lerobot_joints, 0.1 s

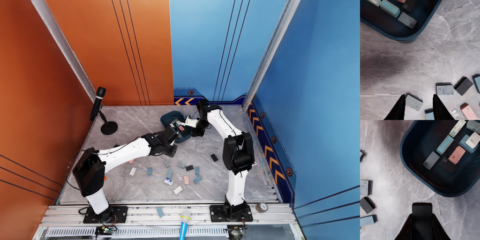R joints 16 113 98 -63 -17 -53, 397 -145 127, 12 33 -94, 94 -34 0, 23. L joints -49 103 78 -38 -7 -21, 300 -11 109, 39 -25 -88, -46 -89 5, 37. Camera -126 -61 874, 64 0 -76, -1 -100 -1
{"right_j1.pos": 15.7, "right_j2.pos": 113.0, "right_j3.pos": 98.4, "right_j4.pos": -63.4, "right_j5.pos": -17.1, "right_j6.pos": -53.0, "right_grip.pos": 25, "left_j1.pos": -49.3, "left_j2.pos": 102.9, "left_j3.pos": 78.1, "left_j4.pos": -38.1, "left_j5.pos": -7.3, "left_j6.pos": -20.9, "left_grip.pos": 40}

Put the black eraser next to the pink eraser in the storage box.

{"right_j1.pos": 19.6, "right_j2.pos": 121.7, "right_j3.pos": 114.8, "right_j4.pos": -65.2, "right_j5.pos": -10.2, "right_j6.pos": -25.5, "right_grip.pos": 12, "left_j1.pos": -58.8, "left_j2.pos": 99.1, "left_j3.pos": 70.6, "left_j4.pos": -43.8, "left_j5.pos": -13.4, "left_j6.pos": -38.4, "left_grip.pos": 41}
